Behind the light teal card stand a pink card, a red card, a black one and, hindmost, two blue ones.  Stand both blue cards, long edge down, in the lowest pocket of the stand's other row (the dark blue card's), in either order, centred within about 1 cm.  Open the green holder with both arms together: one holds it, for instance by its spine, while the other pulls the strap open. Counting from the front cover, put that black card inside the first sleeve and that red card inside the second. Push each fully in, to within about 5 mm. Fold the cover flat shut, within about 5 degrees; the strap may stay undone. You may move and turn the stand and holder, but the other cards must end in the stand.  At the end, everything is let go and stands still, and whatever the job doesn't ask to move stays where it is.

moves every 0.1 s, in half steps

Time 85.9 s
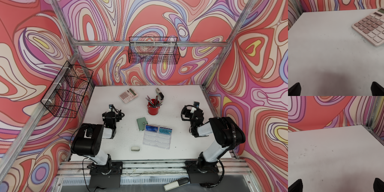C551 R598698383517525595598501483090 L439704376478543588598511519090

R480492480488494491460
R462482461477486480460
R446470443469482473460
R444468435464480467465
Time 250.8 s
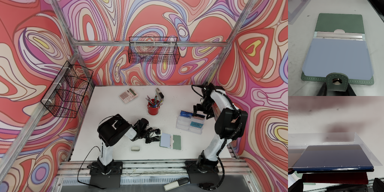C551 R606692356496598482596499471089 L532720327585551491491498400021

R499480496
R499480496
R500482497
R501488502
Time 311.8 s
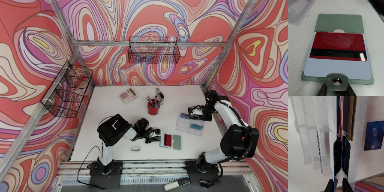C551 R606691352503599510528490595013 L532720327585551491491498400021

R490506500515506493500
R492500503514506495500
R495498504509504495500
R500502503508504497500
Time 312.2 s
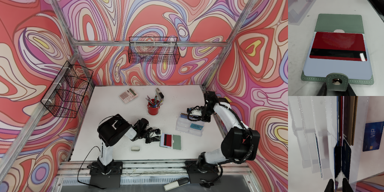C551 R605692352504599514529486595013 L532720327585551491491498400021

R500510500506504498500
R499512498505504496500
R498512497505504496500
R499512498505504496500
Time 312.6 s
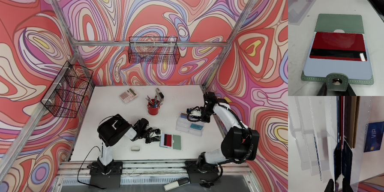C551 R605694352505599514530485594013 L532720327585551491491498400021

R499512498
R497506500
hold
hold
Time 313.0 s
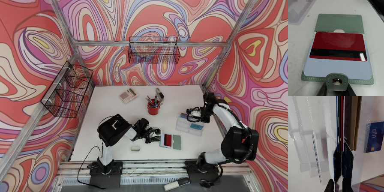C551 R606695352505599515530485594013 L532720327585551491491498400021

R498502497
R498502497
R498500497
R499496498
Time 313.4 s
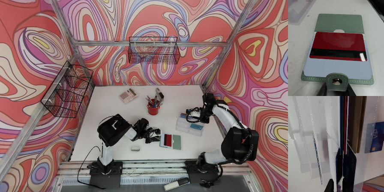C551 R605695352506599515530484594013 L532720327585551491491498400021

R500496500
hold
hold
hold
R500500500500498500495
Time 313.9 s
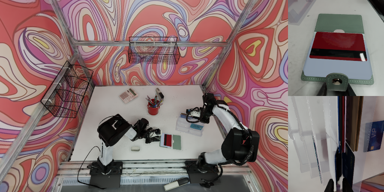C551 R605695352506598516531483594012 L532720327585551491491498400021

R500500500500498500495
R500500500500498500495
R500500500500498500495
R500500500500498500495
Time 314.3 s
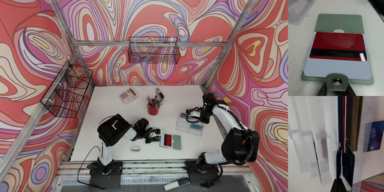C551 R605695352506598516531483594001 L532720327585551491491498400021

hold
hold
hold
R499502498498500501506
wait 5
R498490497
R498478494
R498466494
R498454497
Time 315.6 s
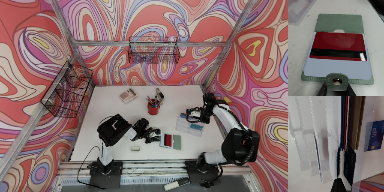C551 R605693351506599515530484594001 L532720327585551491491498400021

R498446497
R496444495
R497440492500500503500
R495438491
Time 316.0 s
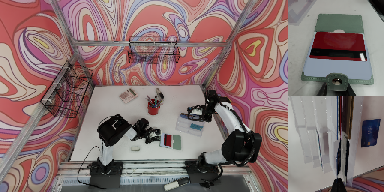C551 R605686351506599515530484594001 L532720327585551491491498400021

R495452494
R497472492
R498486494
R499486498
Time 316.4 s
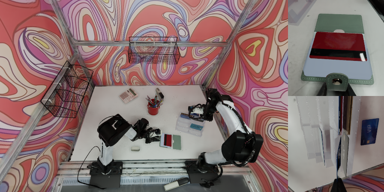C551 R605683350505599513530486594001 L532720327585551491491498400021

R500486503
R498486504
R499486506
R500490503
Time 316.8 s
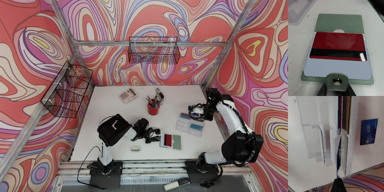C551 R605682350505599514530485594001 L532720327585551491491498400021

R500494503
hold
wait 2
R484500482499500498500
R465502464497500500500
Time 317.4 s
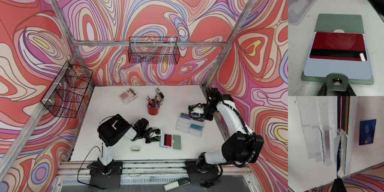C551 R603681350505599515530484594001 L532720327585551491491498400021

R445510452493500501500
R439522444488504501500
R434538458481506502500
R431548470478508502500
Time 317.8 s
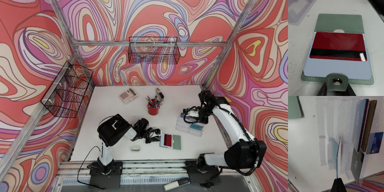C551 R592681344502599514526486595001 L532720327585551491491498400021

R451542482483510501500
R455550487480512500500
R457554490477512500500
R458552492480508500500
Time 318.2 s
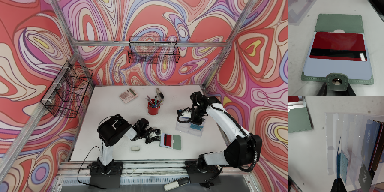C551 R585684343501600509528491596001 L532720327585551491491498400021

R468556495483506501500
R479554499488506501500
R483554501490506500500
R487546503492504499500
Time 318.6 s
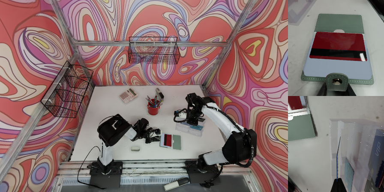C551 R581690343501600504529496596001 L532720327585551491491498400021

R488544501492504499500
R491542502492504499500
R492544499492502499500
R492544499492502499500
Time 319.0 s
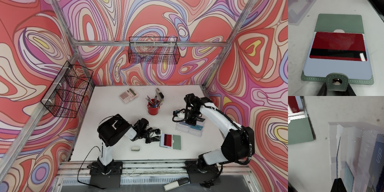C551 R580692344500600503530497595001 L532720327585551491491498400021

R490544497492502499500
R490544497492502499500
R492540496492502499500
R496534495492502499500
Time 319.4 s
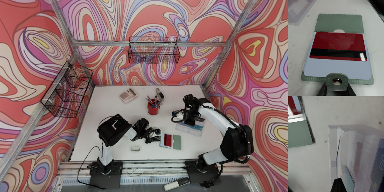C551 R579695344500600503530497595001 L532720327585551491491498400021

R498528494492502499500
R497528492492500499500
R498528491490502497500
R498528491490502497500
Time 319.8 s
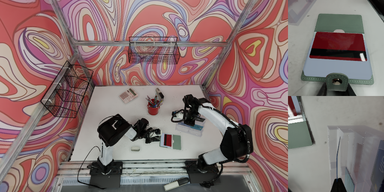C551 R579695345500600503530498595001 L532720327585551491491498400021

R499522493493500498500
R499512496
hold
hold
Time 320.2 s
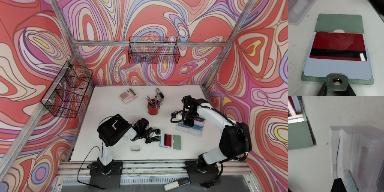C551 R578698344501600500531500595001 L532720327585551491491498400021

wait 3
R503510498494500502500
R504520499490500503500
R507528499485500504500
R507532499484500505500
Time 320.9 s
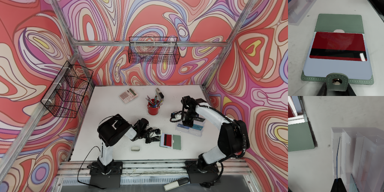C551 R578701343500600496531504595001 L532720327585551491491498400021

R507528502488500504500
R504526502491498505500
R502524503494498505500
R504526502494498505500
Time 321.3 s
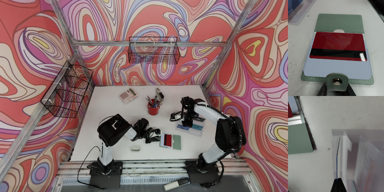C551 R578705344498600490532510594001 L532720327585551491491498400021

R505526504495498504500
R505526504495498504500
R504518502495498504500
R504510502
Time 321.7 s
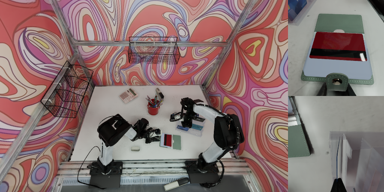C551 R579709344498599488532512594001 L532720327585551491491498400021

R503504500
R503504500
R504504505498498501514
R505504506498498501509
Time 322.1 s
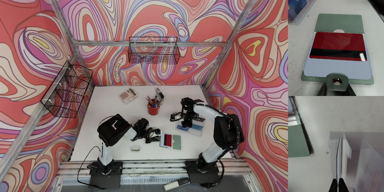C551 R579709344497599488531513594008 L532720327585551491491498400021

R505502509
R504496512503498500500
R503492513
R501492512
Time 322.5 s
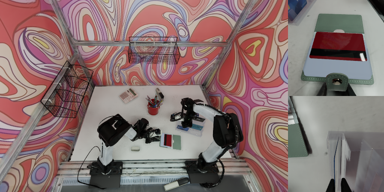C551 R579710345497599487531513594010 L532720327585551491491498400021

R503492510
R503492510
R502480509509500498500
R502468509513500497500
R503452508516500495500
R505440506521500494500
R508424501522500493500
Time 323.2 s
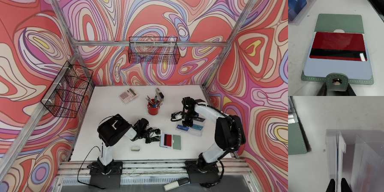C551 R580707345497600491530509595010 L532720327585551491491498400021

R511416494519500492500
R509434493512502493500
R509456493508502494500
R507476492502502493500
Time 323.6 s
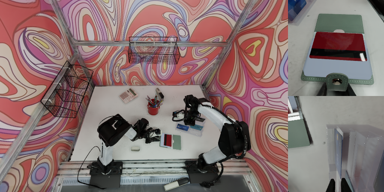C551 R580699345498600498530502595010 L532720327585551491491498400021

R505482494504502495500
R503482498504502495500
R503482500505502496500
R503482500505502496500
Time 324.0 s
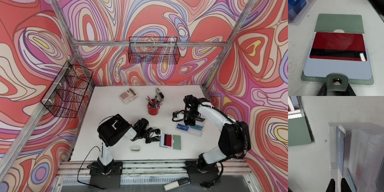C551 R581698344500600498530502595010 L532720327585551491491498400021

R501484502506502498500
R501490502
hold
hold
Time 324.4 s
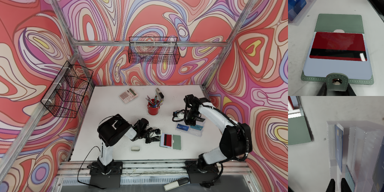C551 R581696344501600500531500595010 L532720327585551491491498400021

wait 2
R523506487496500501506
R548510473492500503506
R566518461490498503500
R572528449486496505500
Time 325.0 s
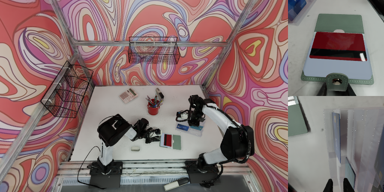C551 R588697342501600499534501594015 L532720327585551491491498400021

R559542452485492507500
R551550458483490508500
R541558468486490508500
R534560476491490507500
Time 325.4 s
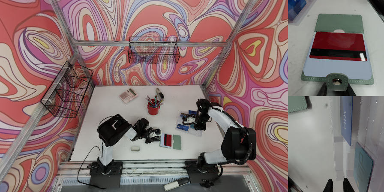C551 R598702337500600492535507594015 L532720327585551491491498400021

R521550484493490508500
R507552489495490506500
R499554493495492506500
R495548491495494506500
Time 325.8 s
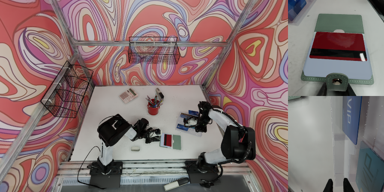C551 R600707336500600492532508594015 L532720327585551491491498400021

R495538491494496505500
R497524492496498505500
R497530490494498505500
R495538484492498506500
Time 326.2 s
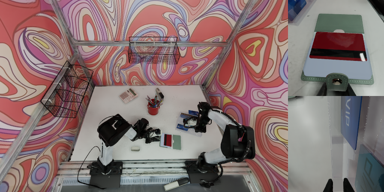C551 R600709336500600493532507595015 L532720327585551491491498400021

R495544481492498506500
R494544482492498506500
R495538486494498505500
R496536488494498505500
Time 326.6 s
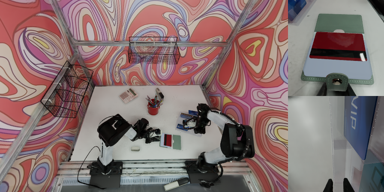C551 R600713335499600492532508595015 L532720327585551491491498400021

R495538486494498505500
R495538484494498505500
R495534484494498505500
R495526486494498505500
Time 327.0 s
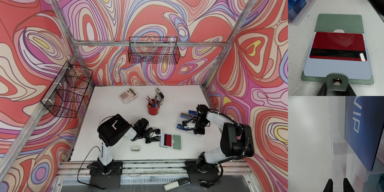C551 R600715335499600493532507595015 L532720327585551491491498400021

R495522486494498505500
R495522484492498506500
R495522484492498506500
R495522484492498506500
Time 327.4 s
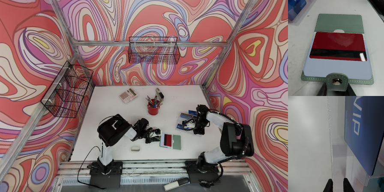C551 R600716335499600492531508595015 L532720327585551491491498400021

R496516485494498505500
R498508491
R498502497
R499502498
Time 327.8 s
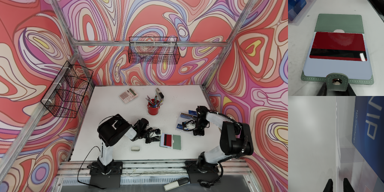C551 R599718334497599490531510595015 L532720327585551491491498400021

hold
hold
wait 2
R502500499499500498495
R502500499499500498495
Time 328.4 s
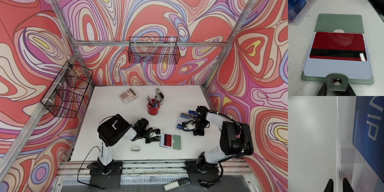C551 R599718334497599490530511595012 L532720327585551491491498400021

R502500499499500498495
R502500499499500498495
R502500499499500498495
R502500499500500500495
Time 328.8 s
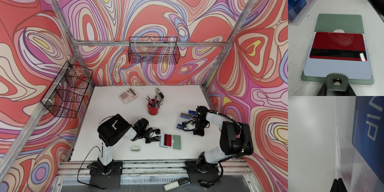C551 R599718334497599490530511595002 L532720327585551491491498400021

R502498499
hold
hold
R500498500499500498507
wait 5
R504498505
R506498511
R507498515
R508500519
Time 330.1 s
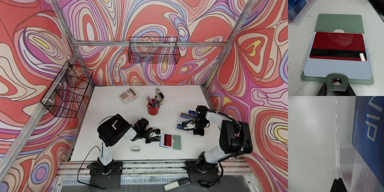C551 R599718334497599488530513594002 L532720327585551491491498400021

R508498524
R509498528
R510498533507500499500
R510498533507500499500
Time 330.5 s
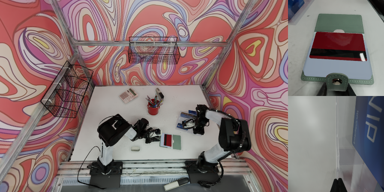C551 R600718336497599486530514594002 L532720327585551491491498400021

R508498529508500501500
R507498525508500501500
R504498522508500501500
R503498520508500501500
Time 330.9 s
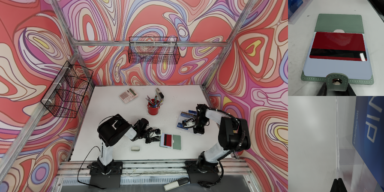C551 R600718336497599486531514594002 L532720327585551491491498400021

R503498520508500501514
R503498520508500501514
R502498519507500499510
R499500511
